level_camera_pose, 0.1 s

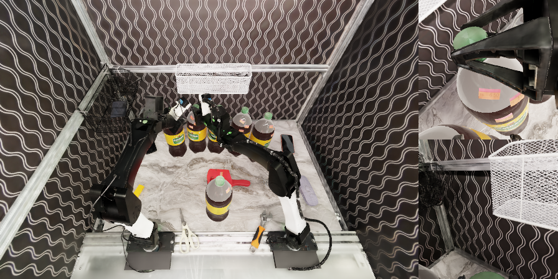R -63 549 635, -59 0 81, 80 10 59, 32. L -118 557 563, 48 55 68, 68 25 -68, 34. Camera 884, 0 78 62, 100 0 0
R484637409441500581580510559032 L471639391548555568568525432034

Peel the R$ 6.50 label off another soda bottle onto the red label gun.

R484637409441500581580510559027 L472641393548555568569525432033
